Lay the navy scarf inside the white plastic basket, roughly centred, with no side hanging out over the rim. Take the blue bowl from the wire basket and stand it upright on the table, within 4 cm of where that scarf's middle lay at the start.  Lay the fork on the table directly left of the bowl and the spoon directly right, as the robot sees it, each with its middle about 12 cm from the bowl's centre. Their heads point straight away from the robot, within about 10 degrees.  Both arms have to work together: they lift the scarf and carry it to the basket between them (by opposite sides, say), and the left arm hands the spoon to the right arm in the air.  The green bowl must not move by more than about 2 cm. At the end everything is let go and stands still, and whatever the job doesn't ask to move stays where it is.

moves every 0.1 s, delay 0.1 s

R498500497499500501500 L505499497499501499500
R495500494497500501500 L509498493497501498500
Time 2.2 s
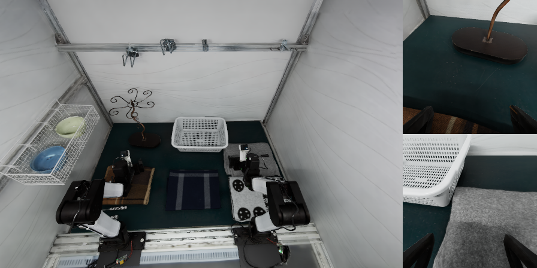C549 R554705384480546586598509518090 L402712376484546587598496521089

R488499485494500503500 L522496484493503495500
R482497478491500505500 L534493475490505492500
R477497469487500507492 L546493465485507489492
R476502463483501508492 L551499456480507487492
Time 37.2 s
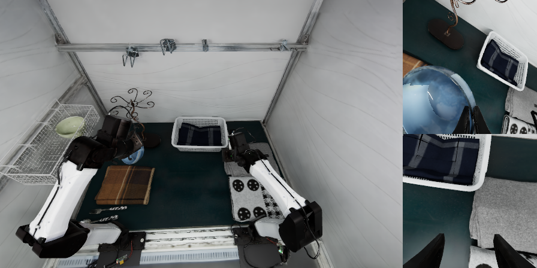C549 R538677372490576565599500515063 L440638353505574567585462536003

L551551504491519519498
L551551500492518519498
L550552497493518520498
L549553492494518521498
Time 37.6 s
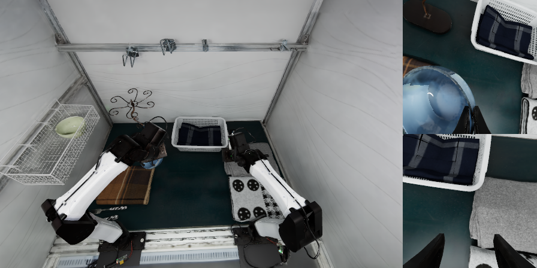C549 R538677372490576565599500515063 L459655353506583556596481518003

L547553489494518521498
L546552485495517522498
L544553482496517522498
L543552479497517523498
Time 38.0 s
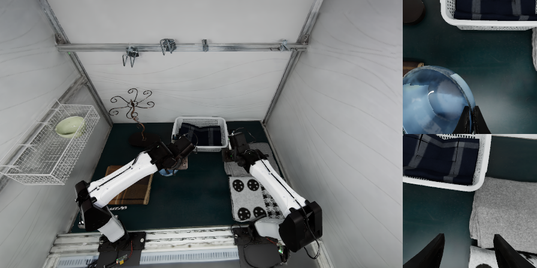C549 R538677372490576565599500515063 L478673349502588547600499498003

L542549477498517523498
L540546478499517522498
L539542479500517521498
L529542484501514519498
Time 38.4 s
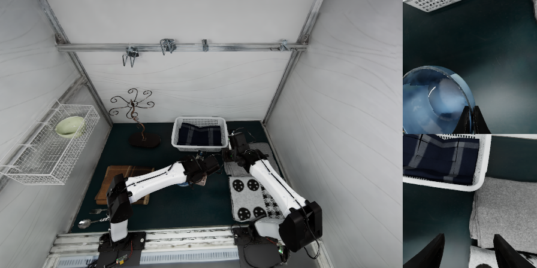C549 R538677372490576565599500515063 L497691341494590542596517477003

L521543487501511517498
L506542494502507514499
L496540500502503510499
L491532503503501508498
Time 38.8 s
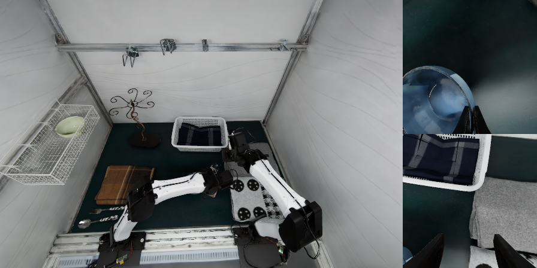C549 R538677372490576565599500515063 L507707337490590541590526466003

L487529503503501508499
L488522503503501507499
L486517502502501508498
L486511502502500508499
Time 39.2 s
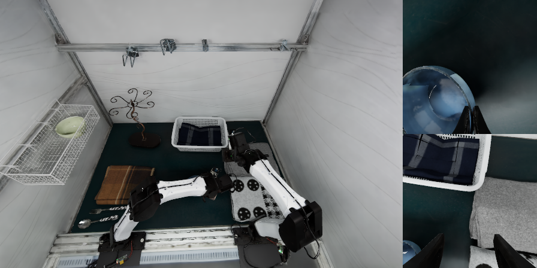C549 R538677372490576565599500515063 L508715337491590542590526465003

L486507502502500508499
L484507501501500509499
L483507500501500509499
L483507499501500509499
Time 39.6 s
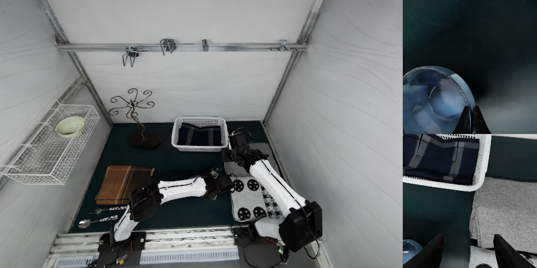C549 R538677372490576565599500515063 L509715338492590543590525466003

L482508499501500510499
L484507499500500509499
L486506498499500508499
L489505497498500506499
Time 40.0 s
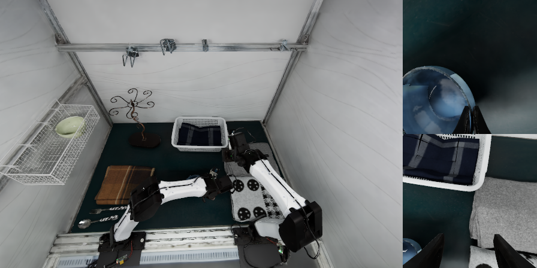C549 R538677372490576565599500515063 L507715338488588545589529466003

L492504497498500504499
L495504497498500503499
L497503497
L499503497
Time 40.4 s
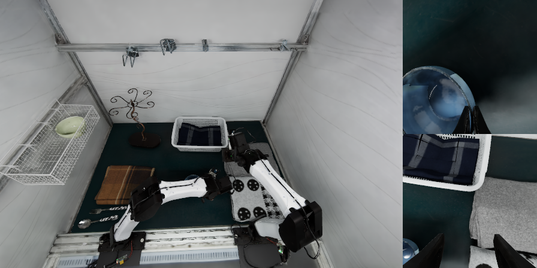C549 R538677372490576565599500515063 L504716338485588545588533466003

L500503498
L501502498
L501503498
L502502498
L501502498
L501502498
L501502498
L501502498
L501502498
L501502498499500499527
L501502499499500499527
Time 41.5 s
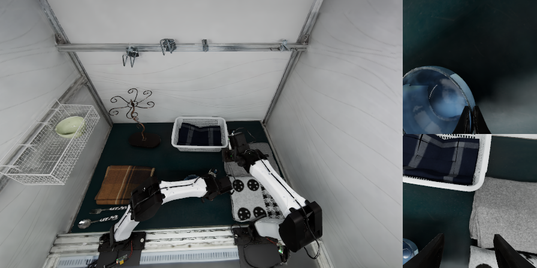C549 R538677372490576565599500515063 L504716338484588544588533465006

L501500500500500499518
L502494503503500498500
L504491504503500497500
L503491505503500497500
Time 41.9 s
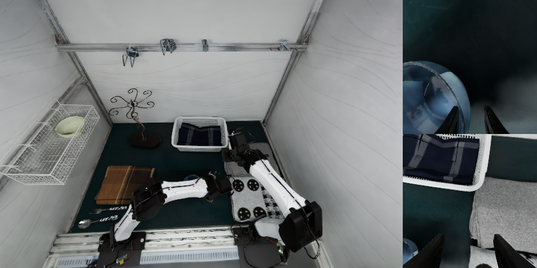C549 R538677372490576565599500515063 L503719336482589541587534464028

L503485505503500497500
L503478504503500497500
L502462504503500497500
L501446503503499497500
L480445501503494494500
L456454497503489492500
L431471494501484491500
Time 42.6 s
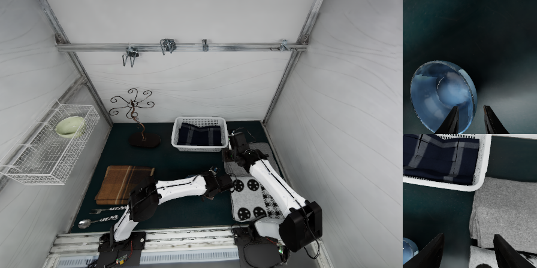C549 R538677372490576565599500515063 L502709336484589542589532466028

L426485495501481490500
L431493496501480487500
L437496495501480484500
L439496495502478482505
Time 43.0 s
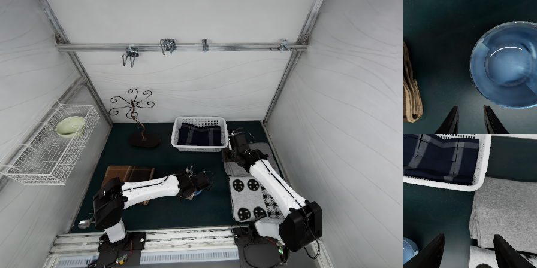C549 R538677372490576565599500515063 L475705332481590538594528482028

L440495496503477482505
L440496496503474481500
L439498495504472480500
L442499495505470479500
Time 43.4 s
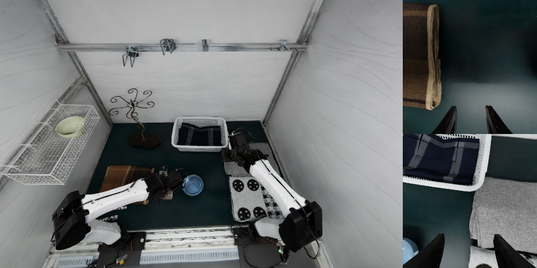C549 R538677372490576565599500515064 L451705328485592536599513507032

L446499495506468479500
L452499496507468479500
L456501496507468480500
L460501497508468481500
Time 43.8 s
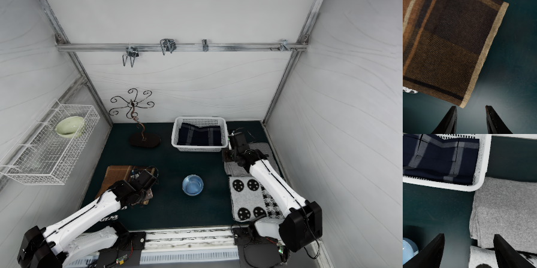C549 R538677372490576565599500515064 L430705325489592538590494542032

L463501498509469481500
L466500499511469482500
L467500499513470483500
L469499500514470484500
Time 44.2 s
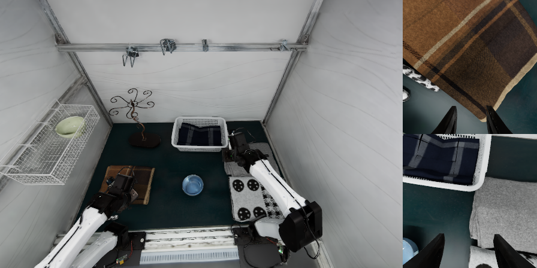C549 R538677372490576565599500515064 L415706322489590542566475571032

L468499501515470485500
L470500497511469490500
L472501494506469493500
L480502488497472499500
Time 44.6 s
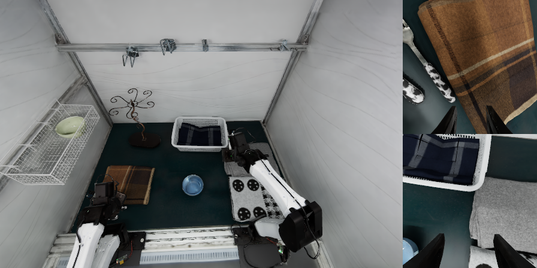C549 R538677372490576565599500515064 L404707319482586547532460586032

L481504481488471503500
L484506475481471506500
L483502474479470508500
L484498476482471508500
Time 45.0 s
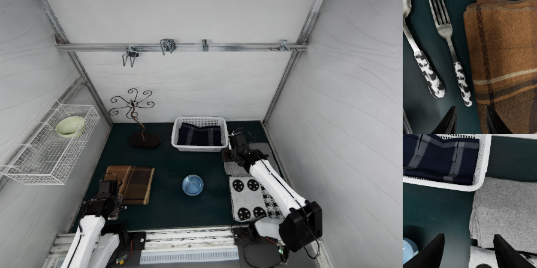C549 R538677372490576565599500515064 L400712312473593526510476597032

L485496477485473508500
L489495481488478507500
L491495484490482506500
L493494489494487505500
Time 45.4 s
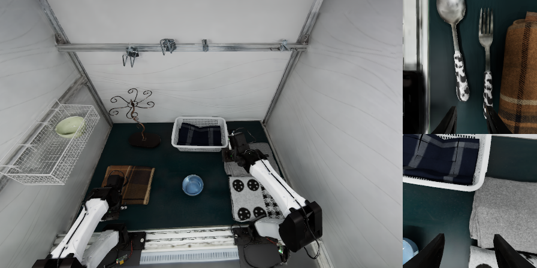C549 R538677372490576565599500515064 L398714305465594499487496599033

L494494493496491504500
L495493496499494504500
L496492498499496503500
L497492499500498503500
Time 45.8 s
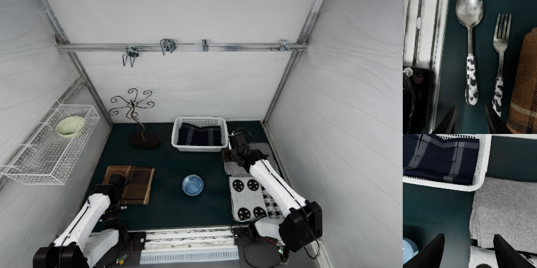C549 R538677372490576565599500515064 L397714303464593491479501598033

L496492500500499503500
L496493500
L497494500
L498496500
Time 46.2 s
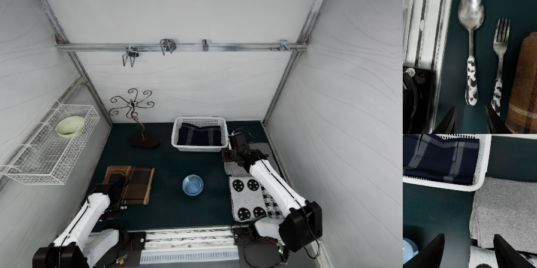C549 R538677372490576565599500515064 L396713303463592491477501597033

L499498499
hold
hold
hold
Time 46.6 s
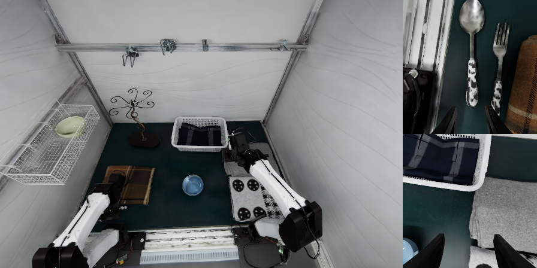C549 R538677372490576565599500515064 L396712303462592490477501597033

hold
L500505501
L500510501
L500518501
L499526500
L499530501
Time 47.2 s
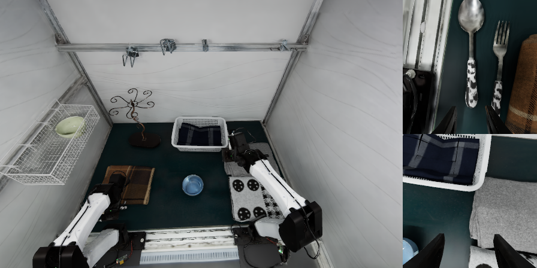C549 R538677372490576565599500515064 L396714302462592490477501597033

L499529503
L499524505502501499500
L499520505
L499517504
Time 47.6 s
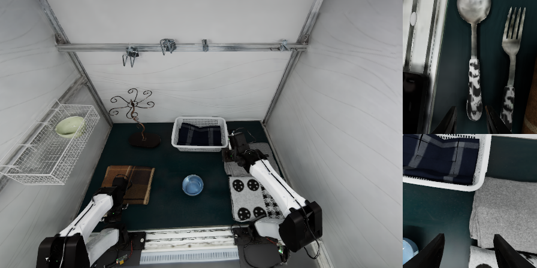C549 R538677372490576565599500515064 L396722302462592489478502597033

L500516502
L500514501
L500513500
L500511500
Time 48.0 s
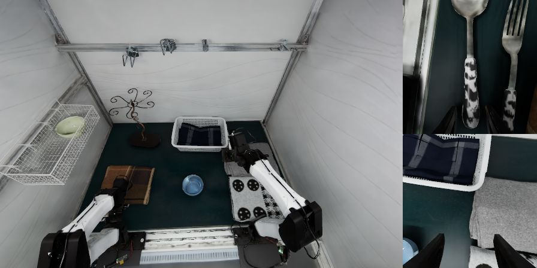C549 R538677372490576565599500515064 L396725303462592490478501598033

L500509499
L500507499500501499468
L500507498500501499468
L501507498500500499485
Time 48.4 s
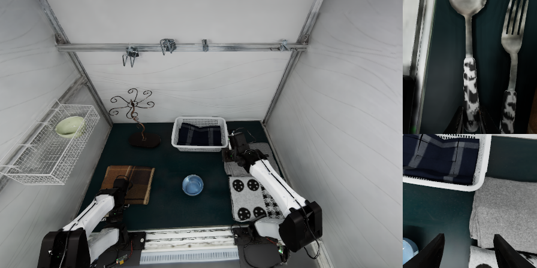C549 R538677372490576565599500515064 L396725303462592491478501598016

L501507498500500499485
L501507498500500499485
L501500498
L500494498
L500479498
L500465498
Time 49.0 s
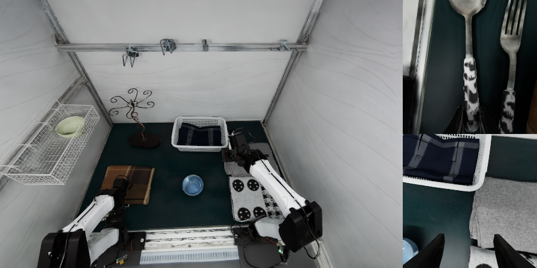C549 R538677372490576565599500515064 L395725303461592492478500598016

L501460498
L501464494497500499490
L501477488494500499490
L501484488494500499490
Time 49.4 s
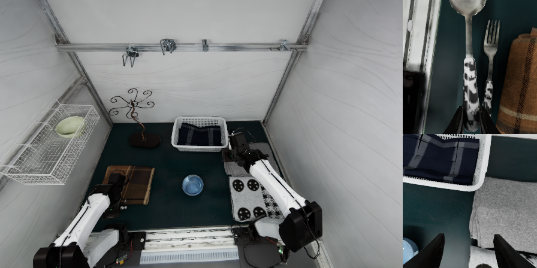C549 R538677372490576565599500515064 L395713306461592495478496598016

L501491490495500499490
L501494494497500499490
L501496496
L501497498
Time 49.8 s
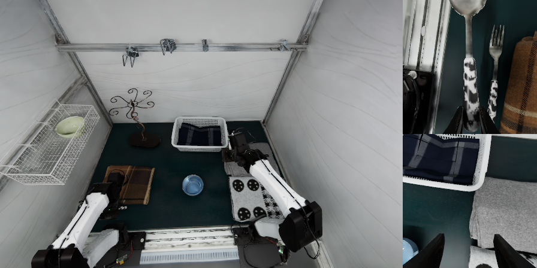C549 R538677372490576564599500515064 L395711303462592491478500598016

L501497499
L501497500
L501497500
hold
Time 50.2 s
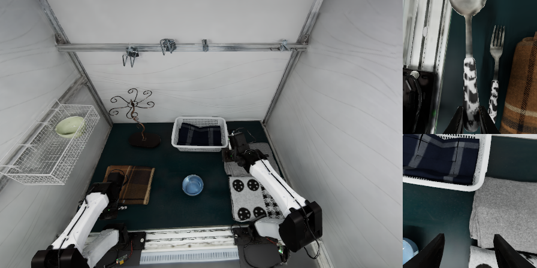C549 R538677372490576564599500515064 L395710303462592491478501598016

hold
hold
hold
hold
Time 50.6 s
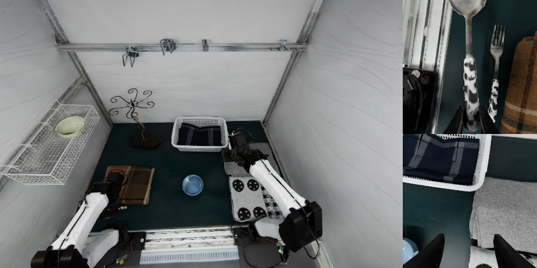C549 R538677372490576564599500515064 L396710303462592491478501598016

hold
L500500504503502500490
L500500507505504500490
L500498516513509500490
L501498525519514500490
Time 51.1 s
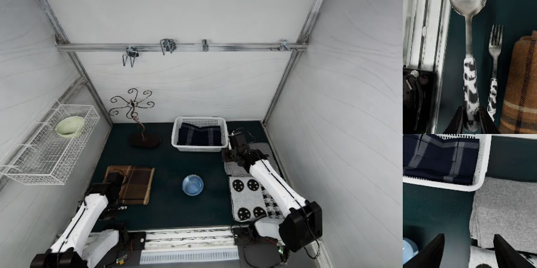C549 R538677372490576564599500515064 L396709304462592494481498598016

L503499533525518499490
L504500537527521499490
L506500542529524498490
L509497547531526497490
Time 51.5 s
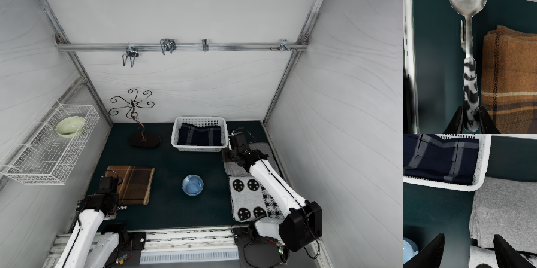C549 R538677372490576564599500515064 L396708310464590523495473596016

L519494550529530498490
L529492551526535499490
L545490545517539503490
L555489537510541507490
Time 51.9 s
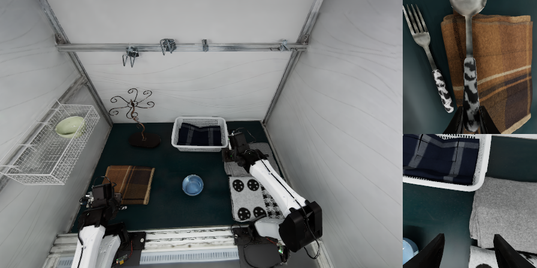C549 R538677372490576564599500515064 L400708320476582551518452586016

L562489527505540510490
L557489519502533513490
L555485515504529515490
L555482513506526514490
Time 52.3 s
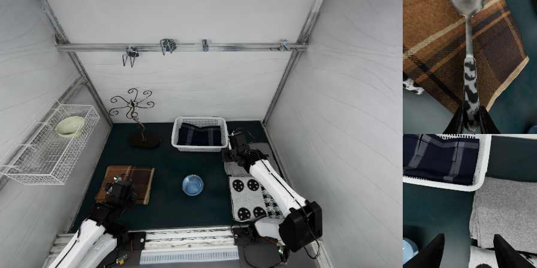C549 R538677372490576564599500515064 L421708324496584555562459567016

L559483511507525514490
L564484509508525513490
L570485509509524511490
L574486508510523509490
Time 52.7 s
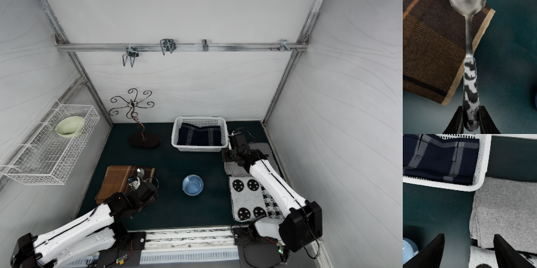C549 R538677372490576564599500515064 L441706324500585552589476540016

L576487507511520506490
L579487507511519504490
R497501497498502500500 L580488506511517503490
R495502494496504500500 L581489504510516503490
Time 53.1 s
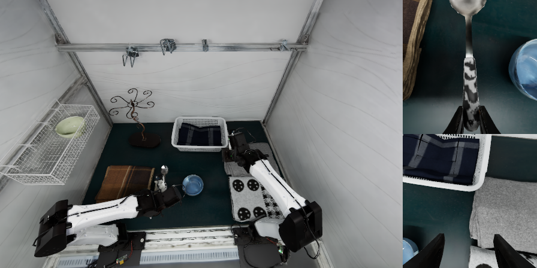C549 R538677372490576564599500515064 L464705323502584553598488515016

R488504486490509500500 L581490502510515503490
R484504479485513501500 L581491501510515503490
R482504473482518501500 L577493500509514502490
R484507468479522500500 L573494500509513502490
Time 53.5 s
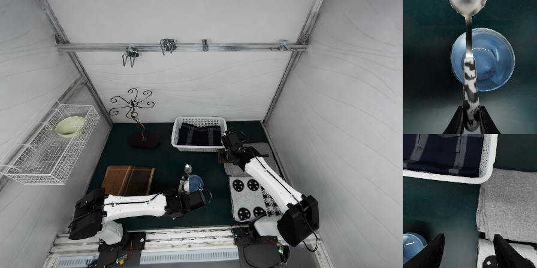C549 R532678368492582557599502511064 L489704323507582556600494496016

R489510466478523499500 L564495500508511502490
R492510466479523499500 L557496499507510503490
R498508470482520498500 L544497499507509503490
R500505474485517498500 L536499499506507503490
